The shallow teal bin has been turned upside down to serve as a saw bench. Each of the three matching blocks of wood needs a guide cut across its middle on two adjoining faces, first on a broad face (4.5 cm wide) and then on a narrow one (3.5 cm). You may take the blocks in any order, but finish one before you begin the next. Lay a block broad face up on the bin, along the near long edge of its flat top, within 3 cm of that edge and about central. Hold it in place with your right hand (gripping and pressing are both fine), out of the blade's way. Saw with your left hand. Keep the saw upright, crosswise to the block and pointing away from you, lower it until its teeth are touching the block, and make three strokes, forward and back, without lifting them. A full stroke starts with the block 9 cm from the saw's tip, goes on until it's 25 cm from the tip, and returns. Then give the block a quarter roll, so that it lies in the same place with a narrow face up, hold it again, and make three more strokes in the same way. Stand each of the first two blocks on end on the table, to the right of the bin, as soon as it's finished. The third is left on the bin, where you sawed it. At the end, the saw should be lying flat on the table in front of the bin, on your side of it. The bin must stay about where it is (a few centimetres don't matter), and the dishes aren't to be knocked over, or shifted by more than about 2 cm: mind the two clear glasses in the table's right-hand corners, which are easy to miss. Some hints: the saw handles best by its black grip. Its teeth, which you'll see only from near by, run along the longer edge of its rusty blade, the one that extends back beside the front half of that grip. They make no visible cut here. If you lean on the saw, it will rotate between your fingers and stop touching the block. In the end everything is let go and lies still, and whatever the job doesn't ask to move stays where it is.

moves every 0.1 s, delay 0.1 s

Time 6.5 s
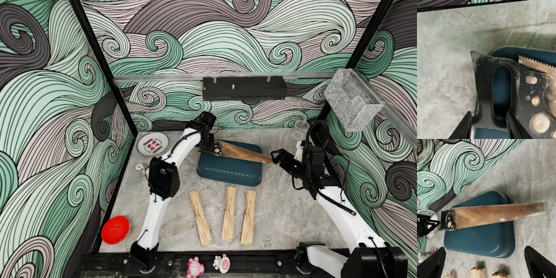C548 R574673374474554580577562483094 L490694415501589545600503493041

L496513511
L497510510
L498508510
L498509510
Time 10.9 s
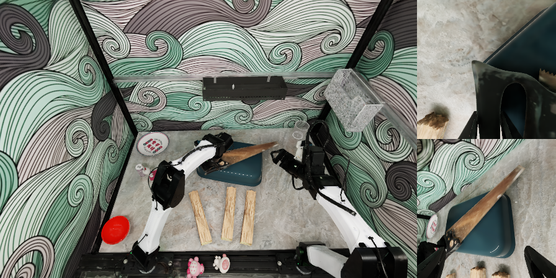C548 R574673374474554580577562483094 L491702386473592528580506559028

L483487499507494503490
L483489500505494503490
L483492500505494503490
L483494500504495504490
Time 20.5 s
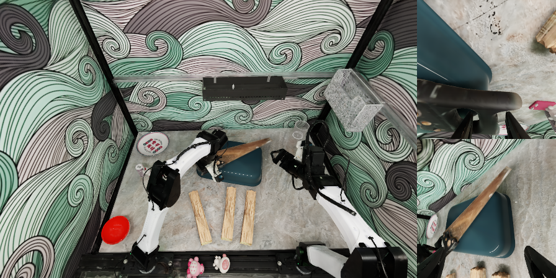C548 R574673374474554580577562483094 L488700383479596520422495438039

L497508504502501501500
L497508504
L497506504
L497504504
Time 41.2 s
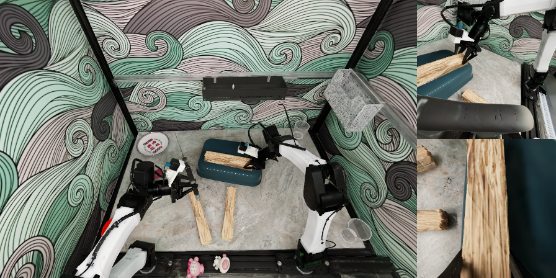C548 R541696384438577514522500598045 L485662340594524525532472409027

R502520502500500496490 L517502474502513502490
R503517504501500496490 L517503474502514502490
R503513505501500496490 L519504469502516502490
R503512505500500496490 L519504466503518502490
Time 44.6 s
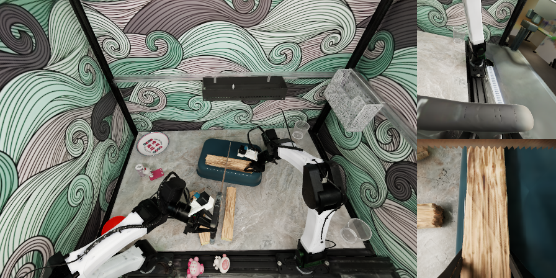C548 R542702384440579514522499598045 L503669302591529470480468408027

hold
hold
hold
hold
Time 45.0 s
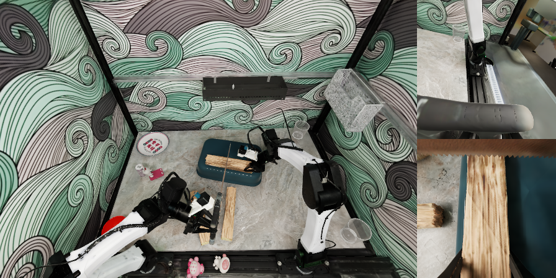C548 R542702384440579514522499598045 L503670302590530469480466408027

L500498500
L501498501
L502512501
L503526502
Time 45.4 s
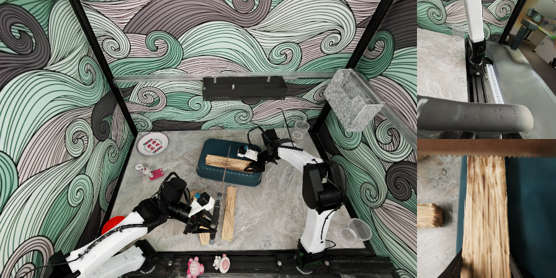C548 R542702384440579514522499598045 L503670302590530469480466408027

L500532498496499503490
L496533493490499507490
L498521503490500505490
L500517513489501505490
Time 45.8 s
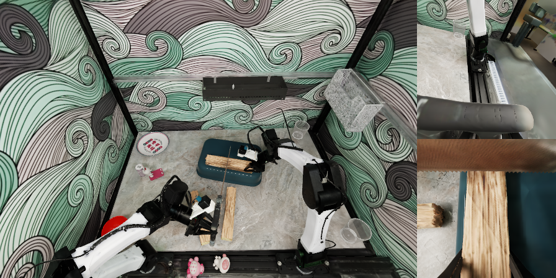C548 R542702384440579514522499597045 L504676302590531469480467408027

L505517538487501506490
L509512559485499506490
L512510578485498507490
L511513583486497508490
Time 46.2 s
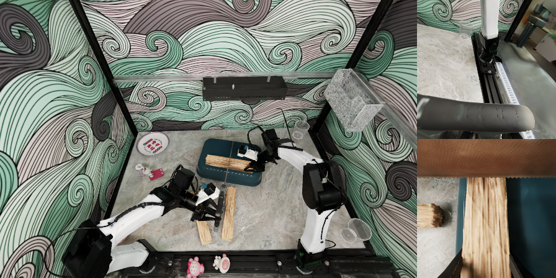C548 R542702385441579515523499597045 L509678323589532469480466408027

L509511574487498507490
R500500498 L506511562487499506490
R500500497 L500510532488499505490
R499500497 L496510510488498505490
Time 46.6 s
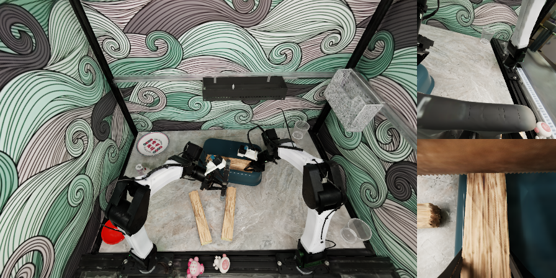C548 R542702385441579516522497597045 L515679347590533470481466408027

R499500496 L487510473487497505490
R499500496 L483509450486497505490
R499500496 L476508419484497506490
R500500497 L472505398480497507490
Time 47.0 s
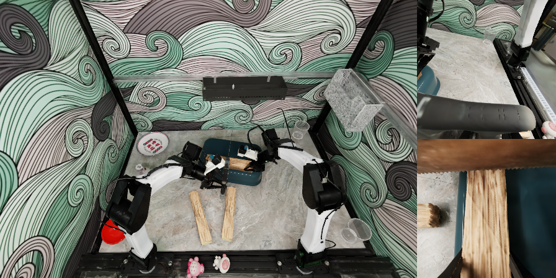C548 R542702385441579516522497597045 L514680345590533472482469406027

R500500497 L473504391482498506490
R500500497 L475505396483499505490
R500500497 L480507421486499504490
R500500497 L485508444488499504490
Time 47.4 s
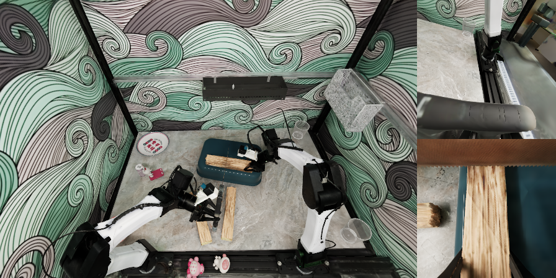C548 R542702385440579515522497598045 L505679311589533469481464408027

R500500498 L494509482490499504490
L499510508492499504490
L507511540492499504490
L511508563490499504490
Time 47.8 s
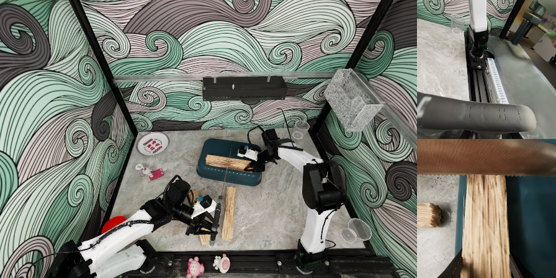C548 R542702385440579515522498598045 L504679305588533467479464409027

L514506582489498504490
L513508586489498505490
L510508574489499504490
L507508561489500504490
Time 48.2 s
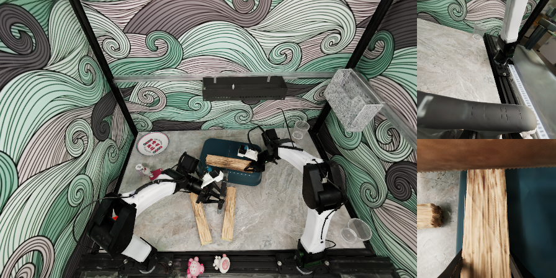C548 R542702385440579515523499597045 L512679335589533470482464408028

L500508532489499504490
L496507510489499504490
L488508474487498504490
L484506451486497504490
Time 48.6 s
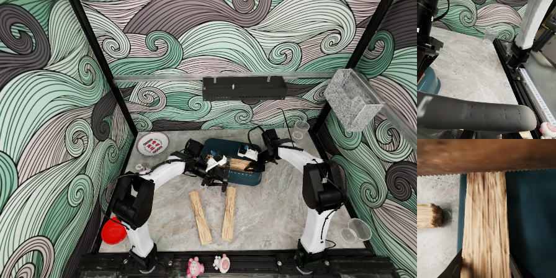C548 R542702384440579515523500597045 L516679350590533470481466408027

L476506419485497505490
L472503397482497506490
L474503391482498506490
L476504397484499505490
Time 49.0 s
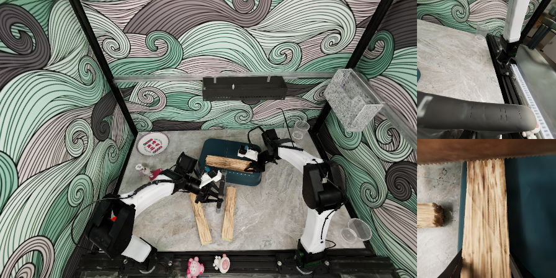C548 R542702384440579514522500598045 L509680328590534471484466408027

L480506423487499504490
L484508445489499503490
L494508483491499503490
L500509508493499503490
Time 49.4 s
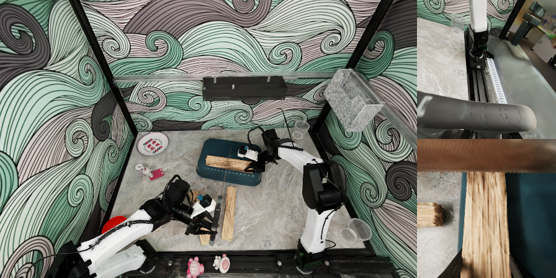C548 R542702384440579514522500598045 L503678302588532466479462410027

L508510542493499503490
L512507564491498503490
L514505583491498504490
L513507587490498505490
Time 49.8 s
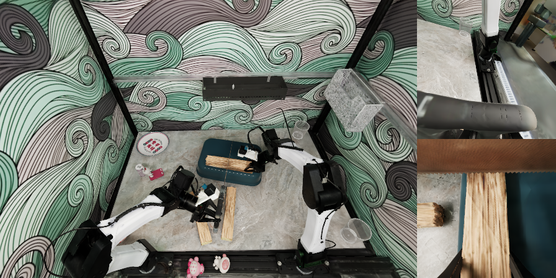C548 R542702384440579514522500598045 L508679318589533468481463409027

L510507574490500504490
L507508562489500504490
L500508530488499504490
L496508510488499504490
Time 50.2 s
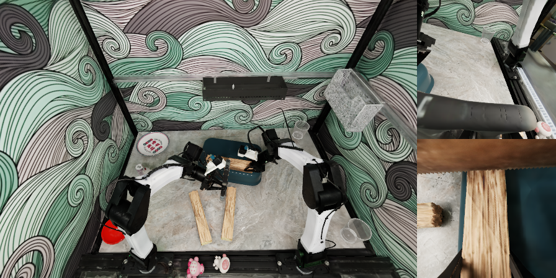C548 R542702384441579514523499597045 L515679347589533470482465408027

L488508474487498504490
L484507451486497504490
L477507420485497505490
L472503397482497506490
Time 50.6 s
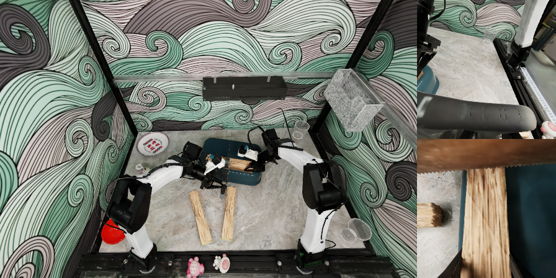C548 R542702384441579514523499597045 L513680345590533472483468407027

L474503390482499506490
L475505396483499505490
L480506422486499504490
L485507445489499503490
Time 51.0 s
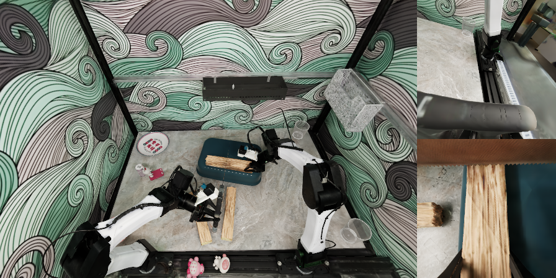C548 R542702384441579514522499598045 L504679307589533468481463409027

L494491476497498500490
L501476495504498496490
L502478503504498497490
L502483504503499497490
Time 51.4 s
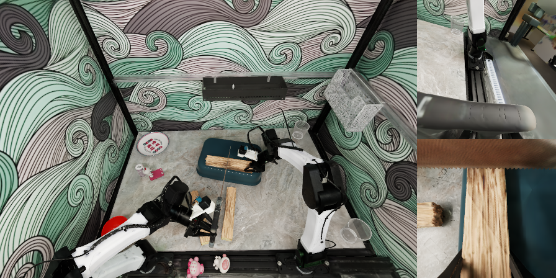C548 R542702384441579514522499598045 L503676301589532468480464409027

L501489502
L500495500
L500496499
L499496499
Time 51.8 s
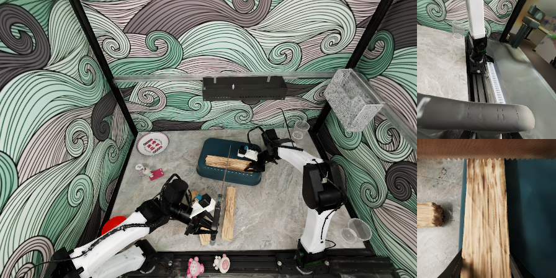C548 R542702384441579514522499598045 L504673302590531469480466408027

L499496500
L499496500
L500496499
L500496499
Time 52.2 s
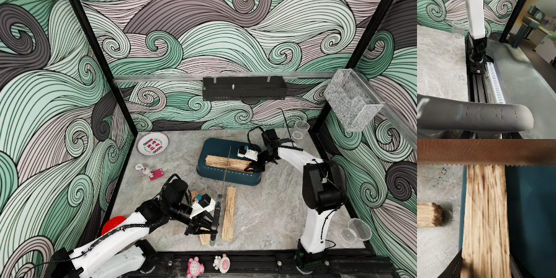C548 R542702384441579514522499598045 L504673302590531469480466408027

L500497499
L500498500
hold
hold
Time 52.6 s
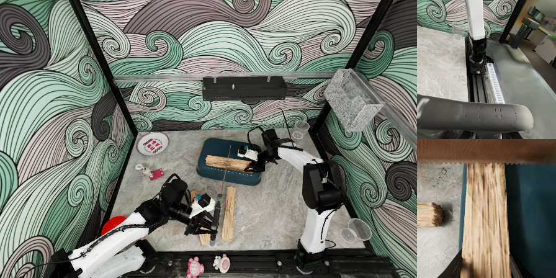C548 R542702384441579514522499598045 L504673302590531469480466408027

hold
L500484500506500499490
L500469500511500497490
L500464501514500496490
R498484502502499505490 L497468513517495497490
R496467503504499509490 L493477525515489499490
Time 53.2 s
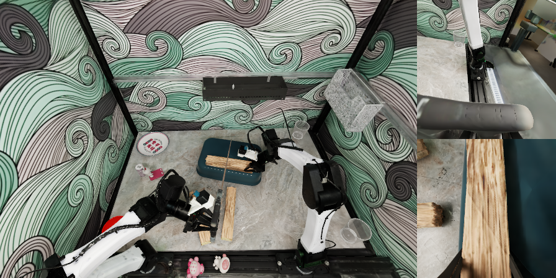C548 R542702384441579514522499598045 L504662302591529471478474406027

R497452504509499512490 L493494524509489502490
R497439507514499515490 L495504519505491504490
R498444508514499513490 L498510509503495504490
R503450510519500510490 L499509505502498503490
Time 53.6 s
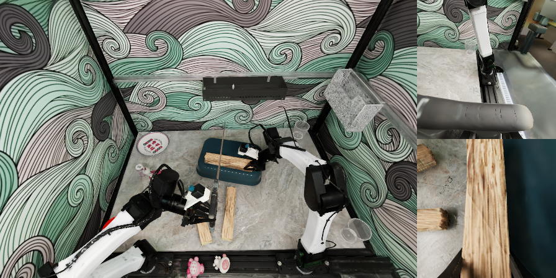C548 R541695384436575516521498598045 L502657307593530480485483403027

R506459513523501506490 L500506505503498502490
R510466515527502503490 L501505505503498501490
R514470516531503500490 L501504505503498501490
R517473518534504498490 L501503504
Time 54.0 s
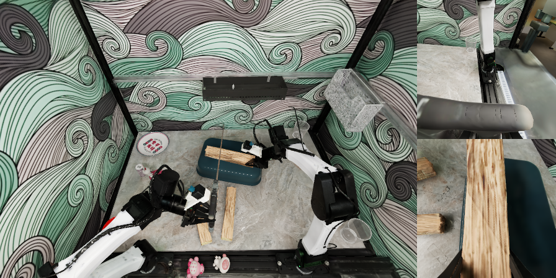C548 R542688384433569526522485596045 L502658307593531481486483402027

R519475520536505495490 L501503503
R521473521537506494490 L501502502
R522471523539506494490
R523469524540507493490
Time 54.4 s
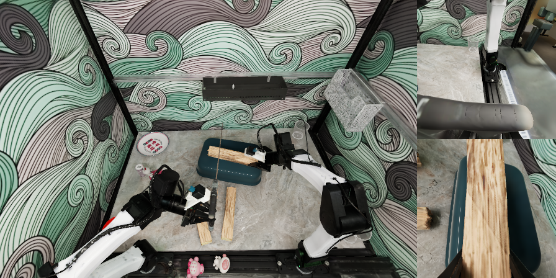C548 R546687383436564542524464590045 L502658308593532483487485402027

R523467524541507493490
R523465524542508493490
R524462524542508493490
R525461524543509493490
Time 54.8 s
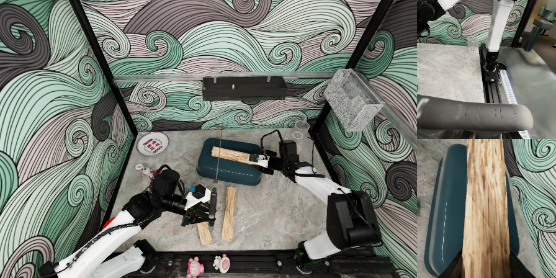C548 R550687384441555559523442578045 L502659308593532483487484402027

R525458524544509493490
R526457522544509493490
R526455521545510493490
R527453520546510494490
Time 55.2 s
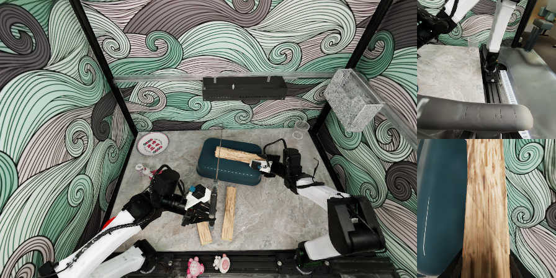C548 R555688385446543573521424561045 L502658308593532483487485402027

R527452518546511494490
R528456517546511493490
R529463515545512492490
R527472513538511492490
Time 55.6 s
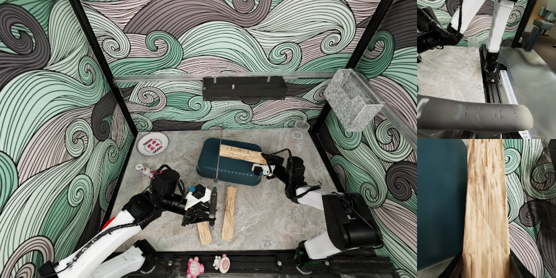C548 R560688387452523585517408534045 L502658308593532483487485402027

R524476511533510492490
R520476509527509493490
R517479508523508494490
R515484506518507494490
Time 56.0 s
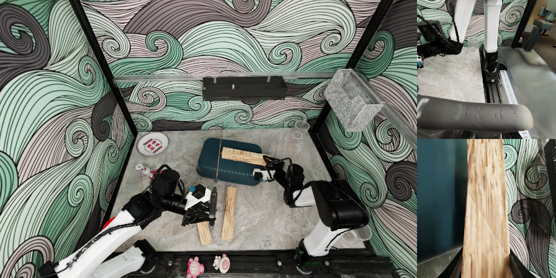C548 R563693388454516587511404524045 L502658308593532483487485402027

R515489506514507495490
R515485505513507496490
R514486505512507497490
R513486504511506497490
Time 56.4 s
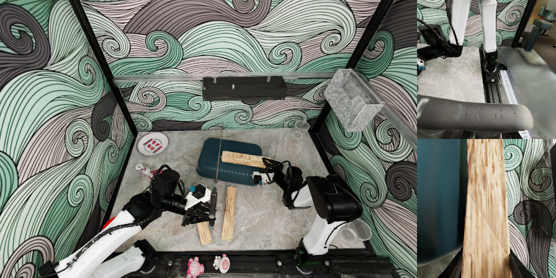C548 R563697388454517587507403523045 L502659308593532483487485402027

R513489504511506498490
R513486504511506498490
R513486504510506498490
R512490503508506498490
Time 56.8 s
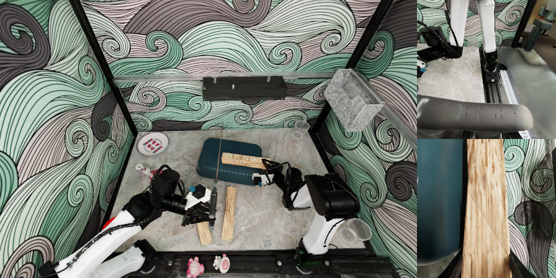C548 R563699388454517587505403522045 L502659308593532483487485402027

R512493503507506498490
R512495502506506499490
R512498501505505499490
R512499501505505499490
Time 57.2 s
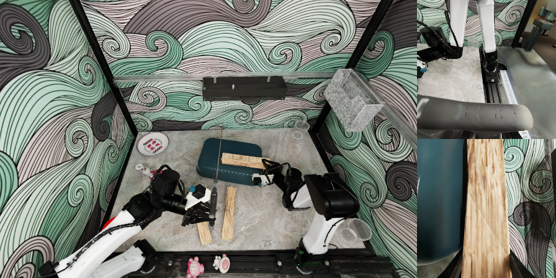C548 R563699387454516587504402520045 L502659308593532483487485402027

R512499501504505499490
R512499502504506499490
R512499502503506499490
R512499502503506499490
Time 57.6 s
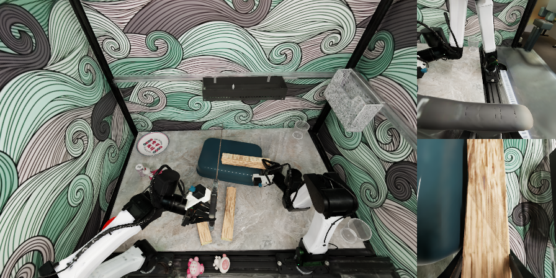C548 R563699387454515587504402519045 L502659308593532483487485402027

R511499502503506499490
R512499502503506499490
R511498502502506499490
R510498502502505499490
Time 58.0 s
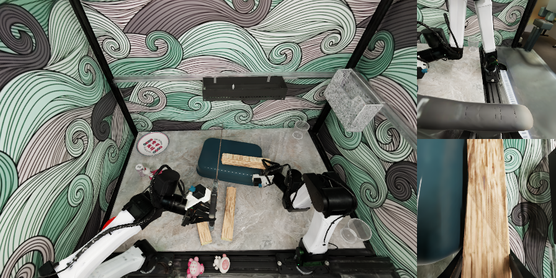C548 R563699387454514588503402518045 L502659308593532483487485402027

R509498502501505499490
R508498503501504499490
R506498503501503500490
R505498503
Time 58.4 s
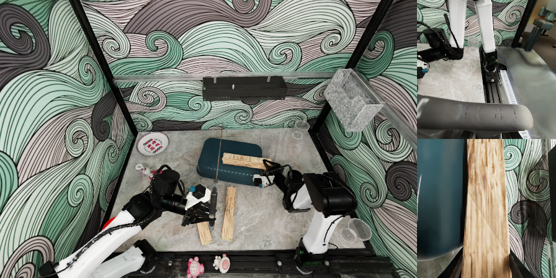C548 R565699387456514589503402517045 L502659308593532483487485402027

R503498502
hold
R498499500
R498499500
